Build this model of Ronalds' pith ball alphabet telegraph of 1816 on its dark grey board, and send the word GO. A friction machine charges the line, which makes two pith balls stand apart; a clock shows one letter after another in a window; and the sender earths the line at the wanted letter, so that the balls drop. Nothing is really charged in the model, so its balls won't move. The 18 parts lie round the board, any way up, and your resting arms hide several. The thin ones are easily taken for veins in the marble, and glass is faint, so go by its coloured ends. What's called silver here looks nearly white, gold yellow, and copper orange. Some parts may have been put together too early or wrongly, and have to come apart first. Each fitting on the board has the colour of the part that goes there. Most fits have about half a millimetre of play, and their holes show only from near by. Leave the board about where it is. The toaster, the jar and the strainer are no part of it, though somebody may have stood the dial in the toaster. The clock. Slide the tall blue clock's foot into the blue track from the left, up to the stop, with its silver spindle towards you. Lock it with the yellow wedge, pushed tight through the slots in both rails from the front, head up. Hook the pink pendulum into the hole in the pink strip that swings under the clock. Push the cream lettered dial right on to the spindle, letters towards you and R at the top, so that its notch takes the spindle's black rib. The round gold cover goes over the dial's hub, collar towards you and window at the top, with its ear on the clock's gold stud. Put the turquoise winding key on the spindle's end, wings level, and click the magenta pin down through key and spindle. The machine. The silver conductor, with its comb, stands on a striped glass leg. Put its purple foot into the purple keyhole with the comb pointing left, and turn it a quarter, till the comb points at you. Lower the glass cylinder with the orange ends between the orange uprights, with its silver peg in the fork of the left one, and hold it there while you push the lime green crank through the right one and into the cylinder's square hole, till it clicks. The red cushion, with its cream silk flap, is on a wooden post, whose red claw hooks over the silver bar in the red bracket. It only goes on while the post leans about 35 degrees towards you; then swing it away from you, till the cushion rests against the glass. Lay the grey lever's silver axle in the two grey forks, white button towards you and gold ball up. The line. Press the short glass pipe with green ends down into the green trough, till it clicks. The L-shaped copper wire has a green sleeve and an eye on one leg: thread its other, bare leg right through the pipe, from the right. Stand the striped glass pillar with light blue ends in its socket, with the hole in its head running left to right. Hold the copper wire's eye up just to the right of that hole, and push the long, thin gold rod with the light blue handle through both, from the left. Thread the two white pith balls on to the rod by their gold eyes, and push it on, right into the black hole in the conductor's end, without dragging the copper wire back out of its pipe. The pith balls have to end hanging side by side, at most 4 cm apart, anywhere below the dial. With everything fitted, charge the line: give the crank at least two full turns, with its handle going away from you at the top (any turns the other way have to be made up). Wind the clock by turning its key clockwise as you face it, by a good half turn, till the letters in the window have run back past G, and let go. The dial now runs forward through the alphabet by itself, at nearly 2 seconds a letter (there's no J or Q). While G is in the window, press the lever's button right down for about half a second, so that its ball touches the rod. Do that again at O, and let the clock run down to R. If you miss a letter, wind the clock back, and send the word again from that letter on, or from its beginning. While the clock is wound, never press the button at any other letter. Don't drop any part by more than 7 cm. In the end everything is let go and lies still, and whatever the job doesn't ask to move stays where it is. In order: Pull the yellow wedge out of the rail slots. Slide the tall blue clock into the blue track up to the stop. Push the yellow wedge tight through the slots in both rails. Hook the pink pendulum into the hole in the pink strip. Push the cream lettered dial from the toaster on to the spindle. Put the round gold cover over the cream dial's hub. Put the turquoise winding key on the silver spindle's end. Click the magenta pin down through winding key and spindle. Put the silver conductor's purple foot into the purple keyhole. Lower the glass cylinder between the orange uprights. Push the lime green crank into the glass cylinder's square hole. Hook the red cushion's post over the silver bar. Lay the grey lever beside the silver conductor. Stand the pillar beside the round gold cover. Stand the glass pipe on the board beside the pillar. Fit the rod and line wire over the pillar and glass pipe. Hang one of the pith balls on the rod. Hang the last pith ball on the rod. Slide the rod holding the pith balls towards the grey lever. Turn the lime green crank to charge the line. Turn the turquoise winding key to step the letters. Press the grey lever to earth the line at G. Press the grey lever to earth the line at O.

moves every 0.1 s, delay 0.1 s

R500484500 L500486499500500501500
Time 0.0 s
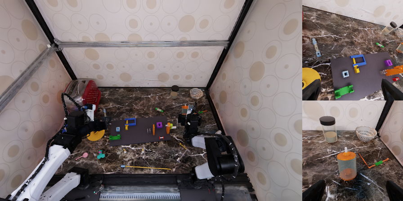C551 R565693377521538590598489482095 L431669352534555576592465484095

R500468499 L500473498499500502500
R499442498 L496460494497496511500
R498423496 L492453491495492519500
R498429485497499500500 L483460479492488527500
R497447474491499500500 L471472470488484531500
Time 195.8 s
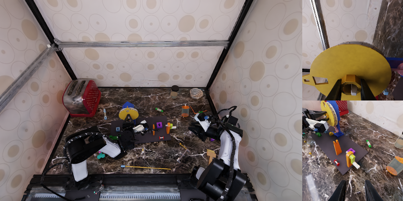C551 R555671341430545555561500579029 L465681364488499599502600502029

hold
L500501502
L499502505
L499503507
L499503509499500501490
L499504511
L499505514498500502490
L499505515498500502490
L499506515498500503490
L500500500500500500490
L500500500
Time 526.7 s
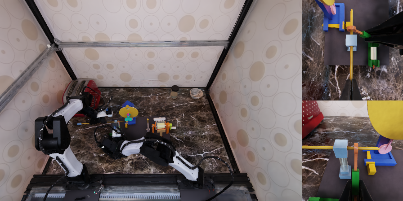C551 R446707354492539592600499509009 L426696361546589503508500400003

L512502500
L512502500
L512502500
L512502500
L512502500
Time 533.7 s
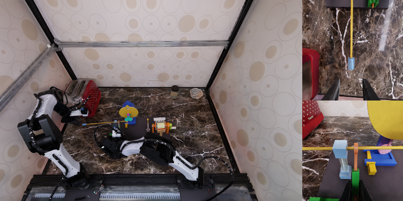C551 R446707354492539592600500509009 L387688356528596502509499400036

L507515504504500501500
L503507508506499502500
L501501509506499502500
L501499507506498501500
L502499506505498501500
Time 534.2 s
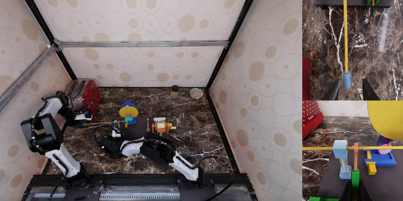C551 R446707354492539592600500509009 L390696356528596501508498400036

L503500504504499501500
L503500505504499500500
L503500505504499500500
L502499504503499500500
L502497504503499500500
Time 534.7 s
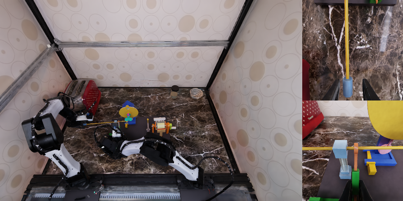C551 R446707354492539592600500509009 L390699356528596502508500400036

L501495504503499500500
L501495503503498500500
L502495503
L502495502
L501494503
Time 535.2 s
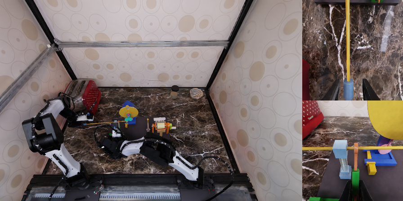C551 R446707354492539592600500509009 L390699356527596503509500400036

L501494502
L501496501
L501498501
hold
hold
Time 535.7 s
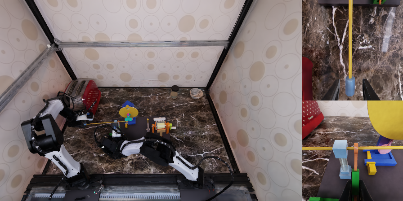C551 R446707354492539592600500509009 L390698357527596505510502400036

hold
L500500500500500500463
L500500500500500500463
L500500500500500500485
L500500500500501500488
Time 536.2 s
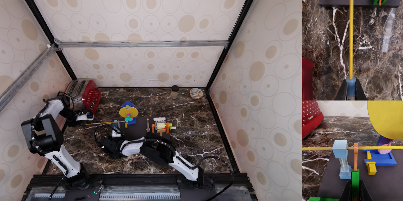C551 R446707354492539592600500509009 L391698357527596505510502400012

L500500500500500500488
L500500500500500500488
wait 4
L502498501499501501490
L504496502498501502490
L505495502497501502490
L507496502497501502490
L509499500
L508500499
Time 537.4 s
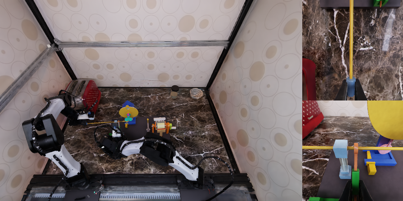C551 R446707354492539592600500509009 L392697358526597504508503400012

L507500499
L508500499
L507500498
L508500498
L508500498
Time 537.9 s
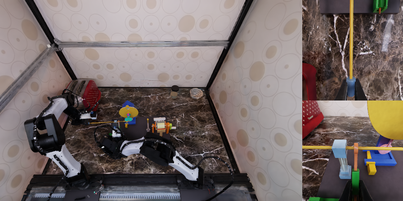C551 R446707354492539592600500509009 L395697359526597503507502400012

L508500498
L508500497
L508500497
L507500498
L508500499
